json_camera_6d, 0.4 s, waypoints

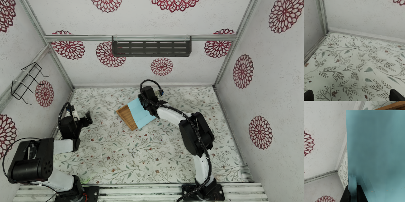R -60 -25 949, -35 -27 90, 34 86 39, 8. L -425 81 917, -16 -53 83, 98 -21 6, 92. Camera 875, 0 -64 -77
{"right": {"position": [-0.060, -0.025, 0.949], "rotation": [0.874, -0.438, 0.210, 0.337, 0.859, 0.386], "gripper": 0.008}, "left": {"position": [-0.425, 0.081, 0.917], "rotation": [-0.142, -0.819, -0.555, 0.976, -0.208, 0.058], "gripper": 0.092}}

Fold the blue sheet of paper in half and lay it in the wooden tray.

{"right": {"position": [-0.084, -0.061, 0.945], "rotation": [0.884, -0.412, 0.221, 0.251, 0.817, 0.520], "gripper": 0.000}, "left": {"position": [-0.425, 0.081, 0.916], "rotation": [-0.142, -0.819, -0.556, 0.976, -0.208, 0.058], "gripper": 0.092}}
